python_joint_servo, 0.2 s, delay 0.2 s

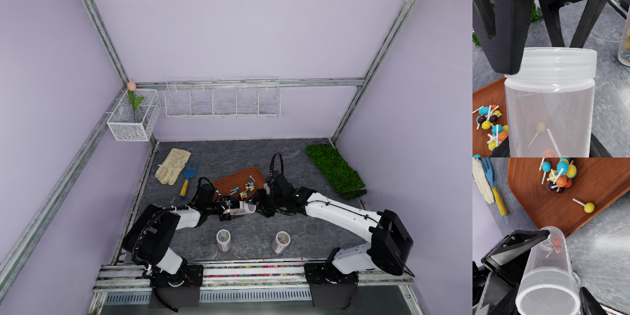R joints 45 82 55 -23 -19 77, 232 3 138, 20 66 -73, -36 -64 -68, 55. L joints -25 88 27 24 49 50, 244 48 81, 15 -90 -40, -95 -3 -30, 55. Camera -130 74 894, 64 -1 -77, -2 -100 0
right.servo_j([0.782, 1.438, 0.967, -0.409, -0.332, 1.345])
right.gripper.move(0.055)
left.servo_j([-0.432, 1.541, 0.475, 0.411, 0.852, 0.869])
left.gripper.move(0.055)

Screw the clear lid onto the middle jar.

right.servo_j([0.779, 1.424, 0.962, -0.412, -0.327, 1.389])
right.gripper.move(0.042)
left.servo_j([-0.429, 1.544, 0.475, 0.421, 0.850, 0.874])
left.gripper.move(0.040)
